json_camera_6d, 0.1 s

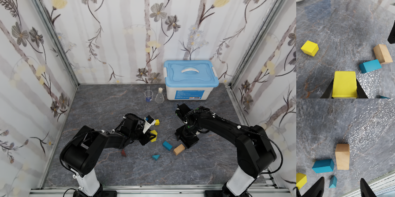R 180 237 866, -14 71 69, 58 63 -52, 55. L 26 202 925, 76 13 63, 50 49 -71, 29. Camera 905, 0 -63 -77
{"right": {"position": [0.180, 0.237, 0.866], "rotation": [0.805, -0.324, 0.497, 0.576, 0.629, -0.523], "gripper": 0.055}, "left": {"position": [0.026, 0.202, 0.925], "rotation": [0.405, -0.860, -0.311, 0.503, 0.494, -0.710], "gripper": 0.029}}

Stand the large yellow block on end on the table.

{"right": {"position": [0.180, 0.237, 0.866], "rotation": [0.805, -0.323, 0.497, 0.576, 0.628, -0.524], "gripper": 0.055}, "left": {"position": [0.052, 0.174, 0.916], "rotation": [0.334, -0.728, -0.599, 0.391, 0.685, -0.614], "gripper": 0.022}}
